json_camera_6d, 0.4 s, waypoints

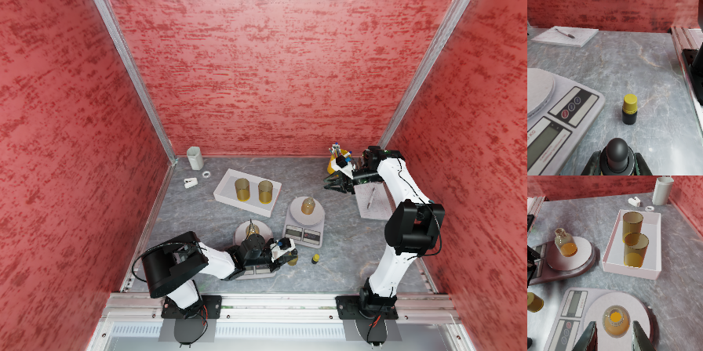R 241 30 805, -88 23 41, 11 -76 64, 25. L 106 288 783, 93 6 37, 20 77 -61, 22. Camera 872, 0 -65 -76
{"right": {"position": [0.241, 0.030, 0.805], "rotation": [-0.459, -0.614, -0.642, 0.110, -0.756, 0.645], "gripper": 0.025}, "left": {"position": [0.106, 0.288, 0.783], "rotation": [0.324, -0.636, -0.700, 0.196, 0.769, -0.608], "gripper": 0.022}}

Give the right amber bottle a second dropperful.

{"right": {"position": [0.241, 0.030, 0.805], "rotation": [-0.460, -0.614, -0.641, 0.112, -0.756, 0.644], "gripper": 0.025}, "left": {"position": [0.106, 0.294, 0.792], "rotation": [0.339, -0.638, -0.691, 0.196, 0.767, -0.612], "gripper": 0.009}}
